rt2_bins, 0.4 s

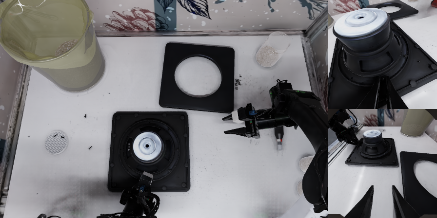R 335 -193 98, -5 88 -48, 100 6 0, 41. L 163 70 37, 77 -27 -58, -37 -93 -6, 15. Camera 147 2 848, 31 1 -95, 0 -100 -1

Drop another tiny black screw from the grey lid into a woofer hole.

0 128 128 128 128 128 128 146 128 128 128 127 128 128 217
